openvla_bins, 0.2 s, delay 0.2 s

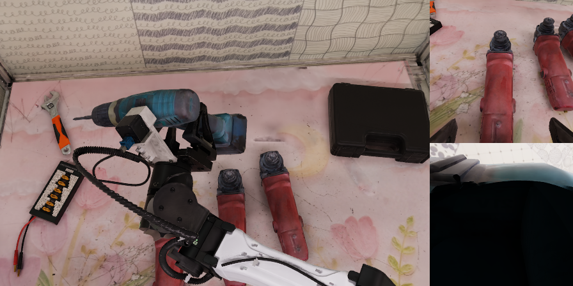R -47 -46 641, 17 -91 37, 83 -7 -55, 61. L -92 301 716, -1 -52 85, 100 -9 -4, 89. Camera 899, 0 -46 -89

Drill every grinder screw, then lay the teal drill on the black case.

128 128 128 128 127 128 58 128 128 128 128 128 128 243
